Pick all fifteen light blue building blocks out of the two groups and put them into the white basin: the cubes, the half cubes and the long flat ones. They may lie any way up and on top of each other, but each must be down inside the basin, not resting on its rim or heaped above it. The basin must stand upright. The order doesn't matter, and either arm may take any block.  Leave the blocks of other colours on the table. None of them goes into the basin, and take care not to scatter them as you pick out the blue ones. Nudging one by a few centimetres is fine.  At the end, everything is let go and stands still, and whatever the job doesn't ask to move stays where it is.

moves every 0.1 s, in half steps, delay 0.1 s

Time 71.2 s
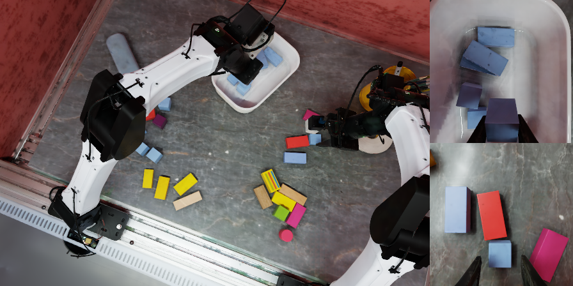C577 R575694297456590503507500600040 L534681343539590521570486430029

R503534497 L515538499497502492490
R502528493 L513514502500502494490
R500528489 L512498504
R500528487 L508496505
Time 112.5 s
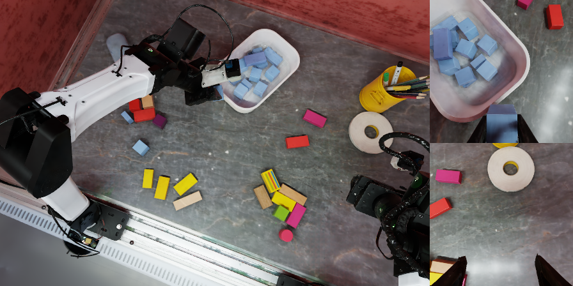C577 R595667264520587544592498461072 L514671323558581512516503401029

L577458589513460484490
L575460588513460484490
L575460590513460484490
L575460590513458484490
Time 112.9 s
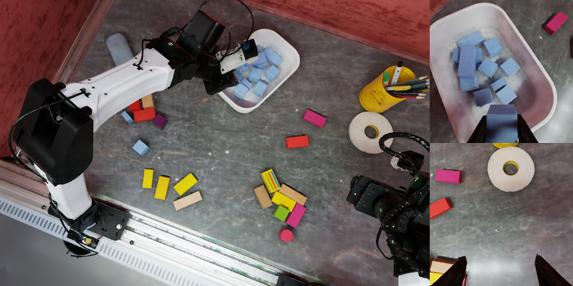C577 R595667264520587544592498461072 L525670333557579522533503406029

L575462588513458484490
L574464586515458482490
L574468586515458482490
L552468566514468486490
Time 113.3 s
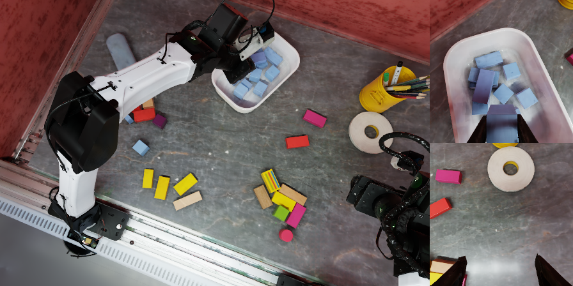C577 R595667264520587544592498461072 L535670344555577534550503413029

L549468563514472486490
L543466559514472486490
L548466561514474486490
L536470546513480489490
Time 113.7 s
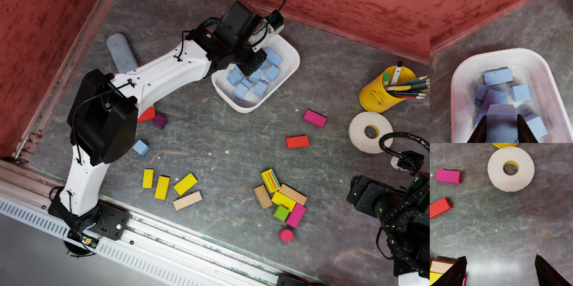C577 R595667264520587544592498461072 L542670351553574541560502420029

L532472540512482491490
L528474535512484491490
L531470538512484491490
L527474533512486491490
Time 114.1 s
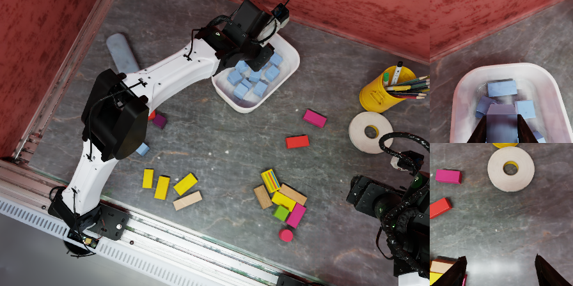C577 R595667264520587544592498461072 L545670355551573545565501424029

L524474532511488494490
L521474528511488494490
L524472530512488493490
L522474526511488494490
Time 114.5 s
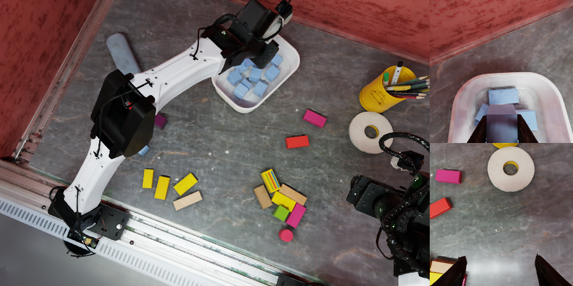C577 R595667264520587544592498461072 L547671358550572547568501427029

L519474523511490494490
L514474520511494494490
L511472517511494496490
L511472517511496496490
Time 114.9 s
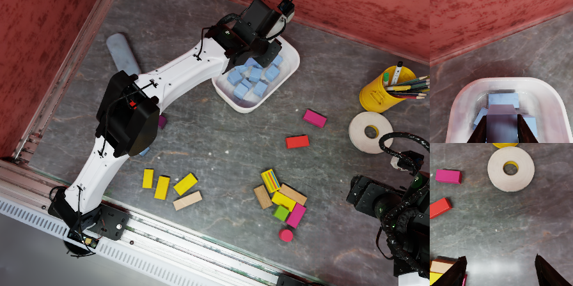C577 R595667264520587544592498461072 L548671358549573548570500428029

L511472517511496496490
L511472517513496495490
L509474514511496496490
L508480510509498495490
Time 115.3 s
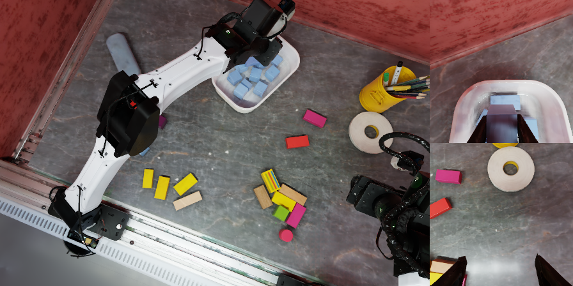C577 R595667264520587544592498461072 L549670360548571551571502429029

L507482508507500495490
L507486506505500496490
L503490503
L501494502
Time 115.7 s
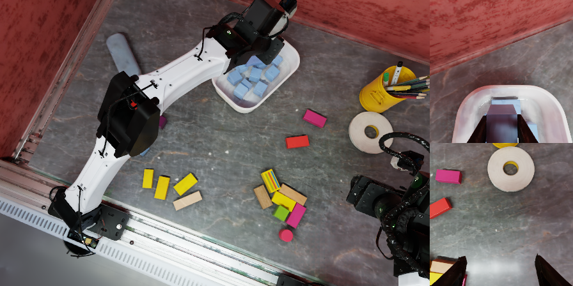C577 R595667264520587544592498461072 L550668361549569553571503430029

hold
hold
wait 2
L505528502
L512556509
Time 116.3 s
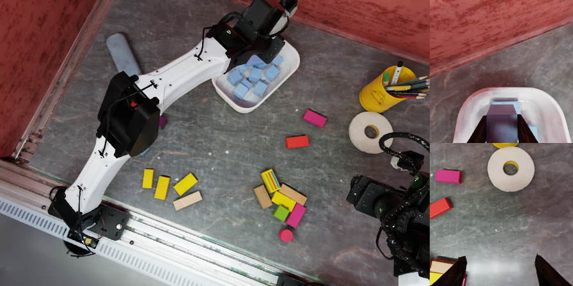C577 R595667264520587544592498461072 L550667361550568553571503430029

L514584510
L514608508
L508592504
L504564499
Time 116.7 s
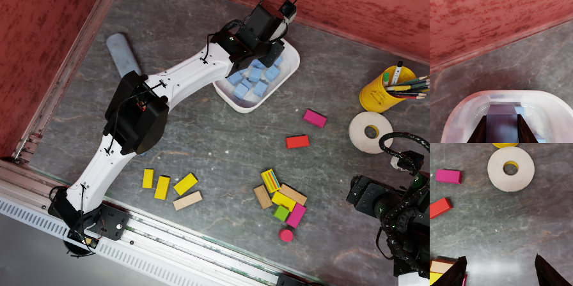C577 R595667264520587544592498461072 L552679363550569553571503430029

L501532497
L502516499
L501514497
L499516496
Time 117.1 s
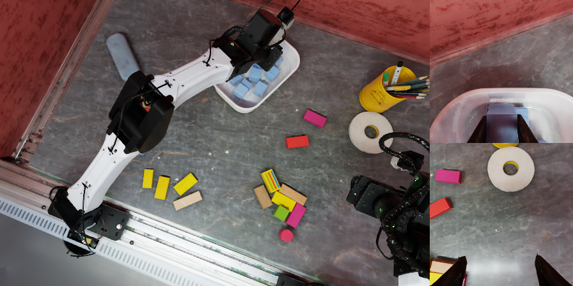C577 R595667264520587544592498461072 L552681363550568554571503430029

L498518494
L496520495
L496520495497500503514
L498516494497500503514
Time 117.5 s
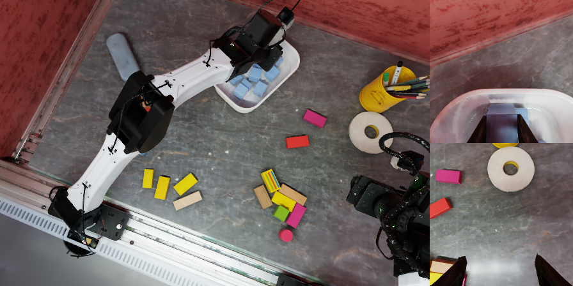C577 R595667264520587544592498461072 L552682363550568553571503430032

L499510496498500501510
L499510498
L497510499
L498506501
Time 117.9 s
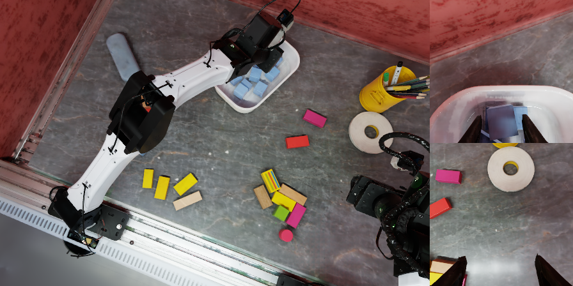C577 R595667264520587544592498461072 L552683362550568553571503430042

L505462507
L510420511
L490412495495500504500
L463420473494500507500
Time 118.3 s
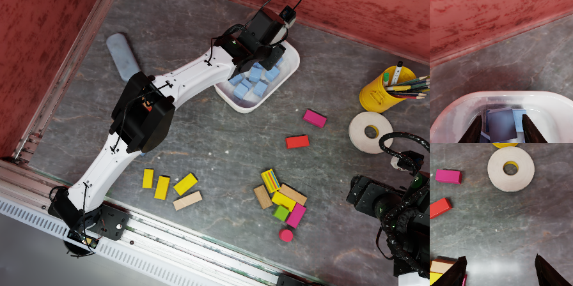C577 R595667264520587544592498461072 L554676364551567554571503430042

L433454450487498511500
L424448443487498511500
L428424448493498505500
L431410451497496499500
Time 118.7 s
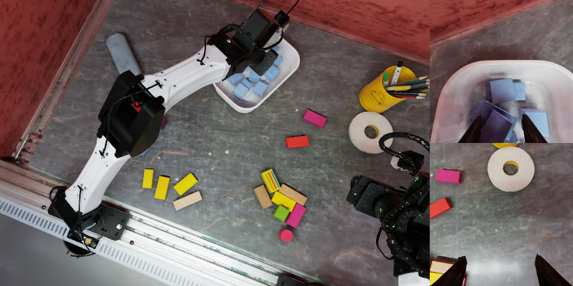C577 R595667264520587544592498461072 L544679354543578547571503430042

L450416467
L448426468499496496500
L443436466497496499500
L447448471
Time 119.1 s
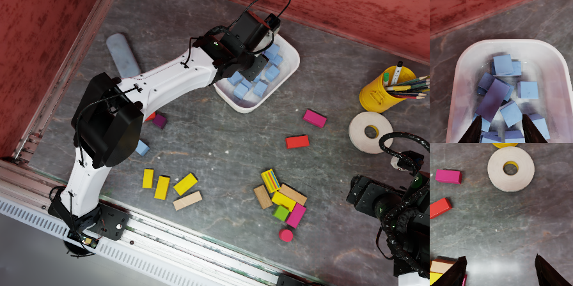C577 R595667264520587544592498461072 L536674347541580544571503430042

L441442468496496499500
L434438467496494499500
L442446470496496499500
L436446466496494501506
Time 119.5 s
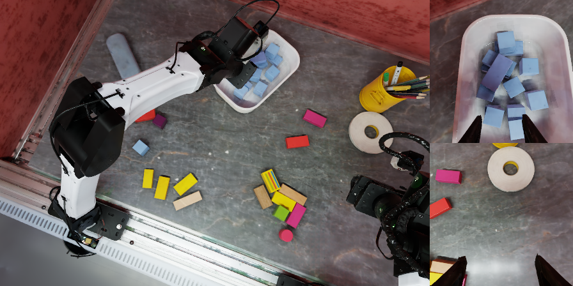C577 R595667264520587544592498461072 L527673341537583542572503430042

L432450461496496501506
L440458464494496502500
L436458464494496502500
L432458461494494502500
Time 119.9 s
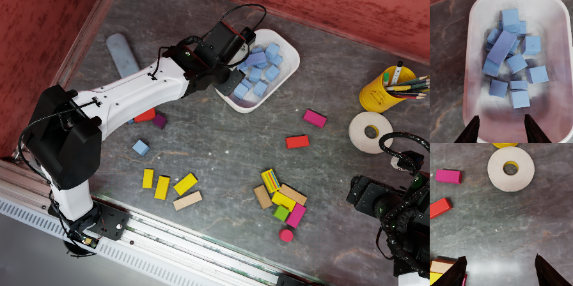C577 R595667264520587544592498461072 L520671336534585540572503431047

L439466463494496502500
L436464460494496502500
L434466458494496502500
L439472463494496502500
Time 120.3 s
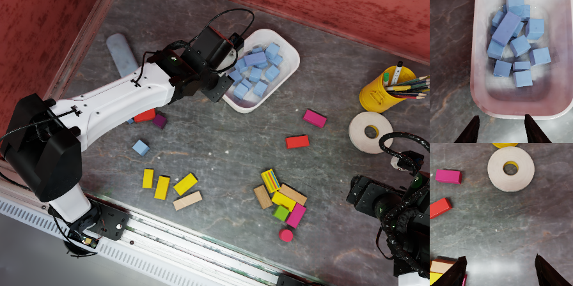C577 R595667264520587544592498461072 L511671330531588537573504432047

L436472460492496503500
L433474456492496503500
L441476460492498503500
L437478455492498503500
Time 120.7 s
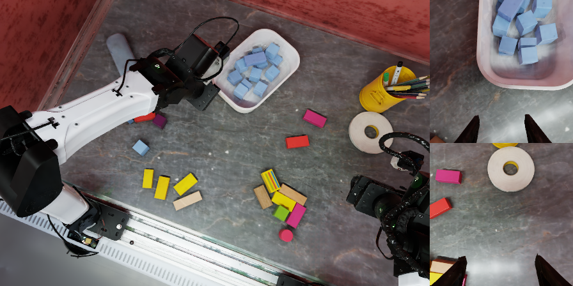C577 R595667264520587544592498461072 L502671324527590534574504433047

L433480452492498503500
L441484456492498503500
L437484455492498503500
L435486451493498505500
